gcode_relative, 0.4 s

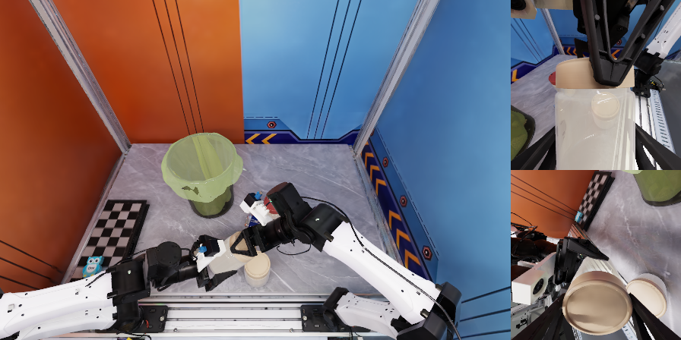R 139 -36 246, -5 77 -64, 52 -53 -67, 83. L 123 13 198, 36 -86 -36, -93 -36 -8, 83. Camera -117 -61 868, 64 -1 -77, 0 -100 0

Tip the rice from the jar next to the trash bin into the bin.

T1 G91 G1 X-2.4 Y-0.5 Z1.0 A-3.1 B7.3 C-8.2 S72.7
T2 G91 G1 X-2.0 Y-0.5 Z-0.1 A0.0 B0.2 C-0.2 S73.0
